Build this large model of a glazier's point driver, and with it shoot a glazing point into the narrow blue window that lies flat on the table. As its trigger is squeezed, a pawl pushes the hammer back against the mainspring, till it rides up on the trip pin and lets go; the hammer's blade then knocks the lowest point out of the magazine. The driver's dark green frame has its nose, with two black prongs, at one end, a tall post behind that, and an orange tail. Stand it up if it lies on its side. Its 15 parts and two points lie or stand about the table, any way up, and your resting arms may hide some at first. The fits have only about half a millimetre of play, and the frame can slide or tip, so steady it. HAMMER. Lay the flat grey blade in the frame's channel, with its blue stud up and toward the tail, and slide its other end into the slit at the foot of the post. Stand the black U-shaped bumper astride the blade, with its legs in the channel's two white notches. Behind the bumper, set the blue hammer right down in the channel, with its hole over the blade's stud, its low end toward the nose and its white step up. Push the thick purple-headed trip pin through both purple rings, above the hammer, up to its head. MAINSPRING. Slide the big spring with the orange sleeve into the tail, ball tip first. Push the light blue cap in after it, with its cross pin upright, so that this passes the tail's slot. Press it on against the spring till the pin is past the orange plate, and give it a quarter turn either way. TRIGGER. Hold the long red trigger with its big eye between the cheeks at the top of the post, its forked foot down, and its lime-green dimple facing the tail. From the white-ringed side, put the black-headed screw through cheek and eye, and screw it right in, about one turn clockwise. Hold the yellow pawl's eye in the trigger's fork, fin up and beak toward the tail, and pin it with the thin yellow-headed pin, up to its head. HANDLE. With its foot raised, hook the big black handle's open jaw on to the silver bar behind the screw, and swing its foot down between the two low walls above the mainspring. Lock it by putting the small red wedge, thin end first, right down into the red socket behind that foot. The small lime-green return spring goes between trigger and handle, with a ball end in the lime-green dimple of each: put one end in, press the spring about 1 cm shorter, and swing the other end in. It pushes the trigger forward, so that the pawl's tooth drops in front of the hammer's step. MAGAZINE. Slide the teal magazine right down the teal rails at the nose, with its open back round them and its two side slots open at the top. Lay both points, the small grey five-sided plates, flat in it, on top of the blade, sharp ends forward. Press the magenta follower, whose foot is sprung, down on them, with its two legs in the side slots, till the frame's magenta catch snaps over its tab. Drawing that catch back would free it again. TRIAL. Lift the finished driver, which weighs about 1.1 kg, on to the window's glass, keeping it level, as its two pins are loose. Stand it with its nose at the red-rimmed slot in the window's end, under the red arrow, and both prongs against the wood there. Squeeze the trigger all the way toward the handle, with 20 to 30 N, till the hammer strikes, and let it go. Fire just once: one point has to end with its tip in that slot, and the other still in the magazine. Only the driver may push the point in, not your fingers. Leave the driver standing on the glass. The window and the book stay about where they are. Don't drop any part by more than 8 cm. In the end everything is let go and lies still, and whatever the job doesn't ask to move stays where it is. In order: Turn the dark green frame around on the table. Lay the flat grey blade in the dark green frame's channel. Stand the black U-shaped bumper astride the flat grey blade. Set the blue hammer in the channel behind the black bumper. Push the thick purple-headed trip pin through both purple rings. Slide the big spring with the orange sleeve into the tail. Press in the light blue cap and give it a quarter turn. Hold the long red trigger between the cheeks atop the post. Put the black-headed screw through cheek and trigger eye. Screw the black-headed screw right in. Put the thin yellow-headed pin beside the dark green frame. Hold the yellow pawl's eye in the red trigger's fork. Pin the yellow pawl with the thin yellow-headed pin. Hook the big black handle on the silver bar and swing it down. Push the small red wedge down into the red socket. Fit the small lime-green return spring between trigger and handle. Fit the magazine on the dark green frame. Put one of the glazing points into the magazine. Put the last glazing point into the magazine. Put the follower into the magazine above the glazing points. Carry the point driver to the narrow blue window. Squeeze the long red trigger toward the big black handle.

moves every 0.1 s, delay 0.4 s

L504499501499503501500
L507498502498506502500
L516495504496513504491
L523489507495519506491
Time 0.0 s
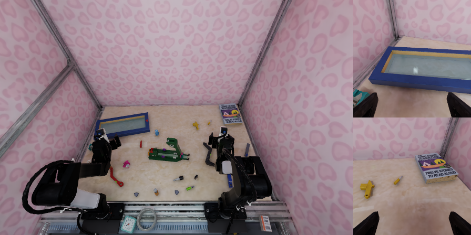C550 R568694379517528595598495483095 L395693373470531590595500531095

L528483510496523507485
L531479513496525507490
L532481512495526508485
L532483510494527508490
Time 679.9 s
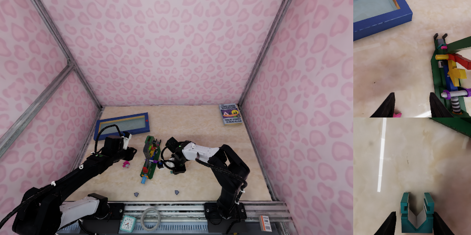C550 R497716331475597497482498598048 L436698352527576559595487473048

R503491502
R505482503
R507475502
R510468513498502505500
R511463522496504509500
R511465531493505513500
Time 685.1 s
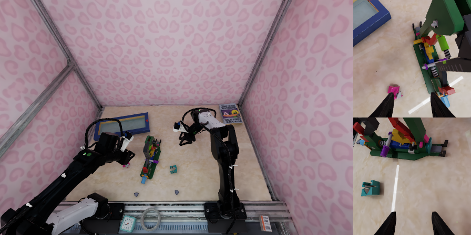C550 R505700368434571477495526596048 L440679335530585544584498446053

L517508480491509514500
L526506483492510513500
L530503487493509512500
L529503488494507511500
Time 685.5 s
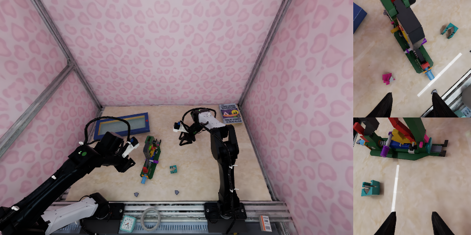C550 R505700368434571477495526596048 L444674324526591531572503431055

L531502489495508511500
L531503488494508512500
L530503488494509513500
L529503489494509513500
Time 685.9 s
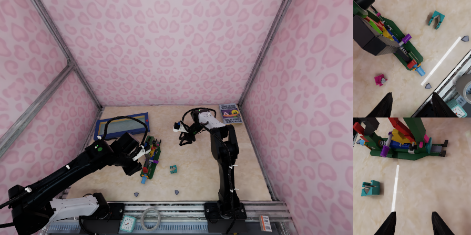C550 R505700368434571477495526596048 L457674319520596520559504419055

L528507489494509513500
L528510490494510513500
L522511492494509513500
L516520499495508512500
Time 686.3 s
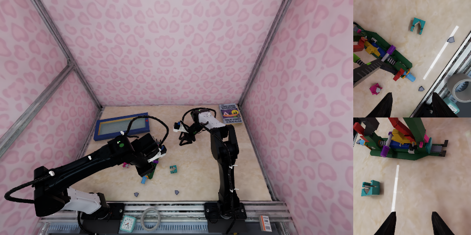C550 R505700368434571477495526596048 L472674317514598513547505412055

L510528506495507511500
L507533509495507510500
L510536513496507509500
L513536516496507507500
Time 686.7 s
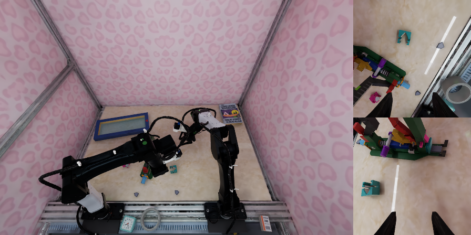C550 R505700368434571477495526596048 L484676316508599508538504407055

L514537519497507506500
L508527514498505504500
L506525512497505504500
L505523511497505504500
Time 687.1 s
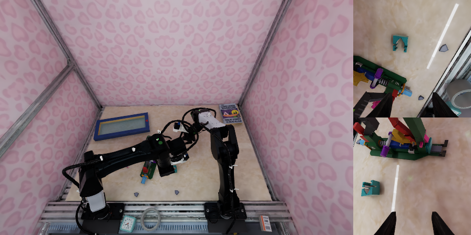C550 R505700368434571477495526596048 L489687320499600503530504405055

L506525512497505505500
L503526510497504505500
L501522507497503505500
L498514505498502504500
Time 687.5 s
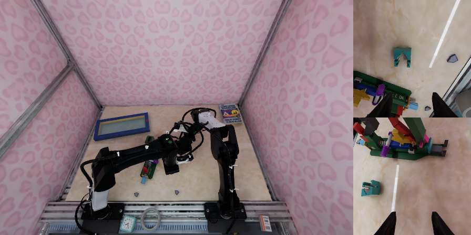C550 R505700368434571477495526596048 L494695324497600502525503403055

L498511505498501504500
L496511504498501504500
L495513504497501505500
L493514503497501506500
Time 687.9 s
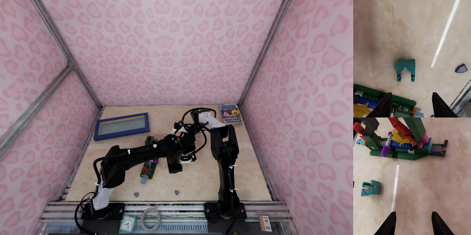C550 R505700368434571477495526597048 L497702327495600501521502402055

L493513503497501506500
L493513502497501506500
L492510501497500505500
L490508500498500505500
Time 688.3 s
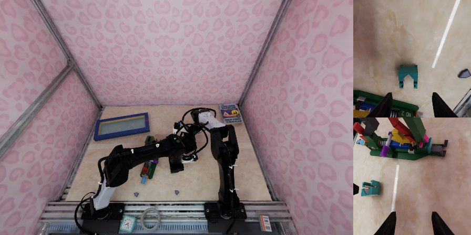C550 R505700368434571477495526597048 L499704329495600501519502402055

L489506499498500505500
L489506499498500505500
L489506499498499505500
L489506499498499505500
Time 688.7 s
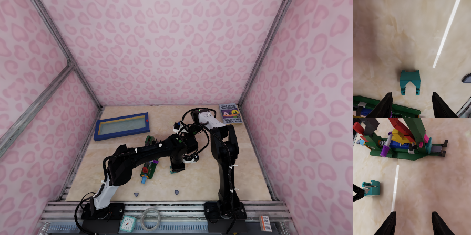C550 R505700368434571477495526597048 L500705330495600501518502402055

L490506499498499504500
L491505498498499504500
L492504498498500503500
L493503497499500503500
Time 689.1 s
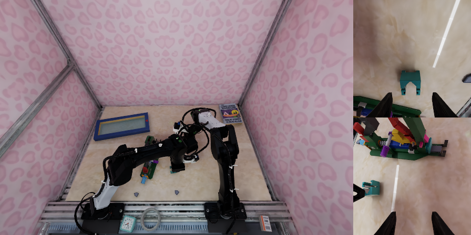C550 R505700368434571477495526597048 L500706330495600501518502402055

L495503497
L496502498
L498501499
hold
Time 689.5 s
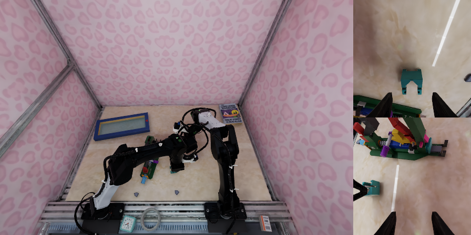C550 R505700368434571477495526597048 L498706330493600500518501402055

hold
hold
L500501500
L500503500499500500500
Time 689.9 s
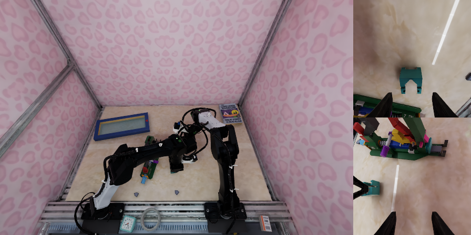C550 R505700368434571477495526597048 L497707330491600499518501402055

L499507501
L499511501499499500500
L499516502
L501516503
L503514504
L505512504
L506511504
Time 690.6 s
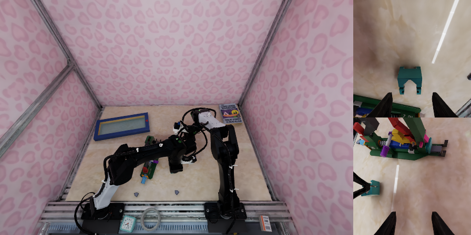C550 R505700368434571477495526597048 L495709329489599498519500402055

L505511504
L505509503
L505508503
L505507504
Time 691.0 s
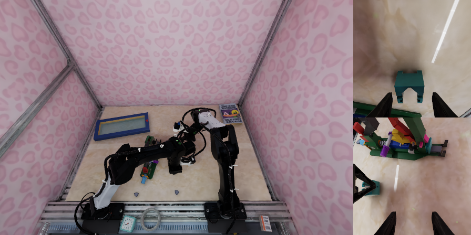C550 R505700368434571477495526597048 L495713329488599498519500402055

L504506503
L504504503
L504503503
L504502503
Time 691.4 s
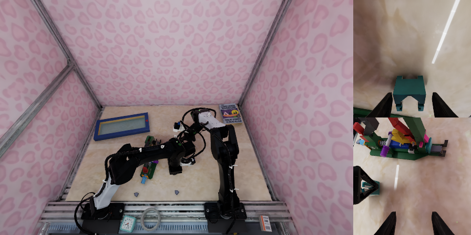C550 R505700368434571477495526597048 L495715329489599498519500402055

L504502503
L503502502
L503501501
L502500500
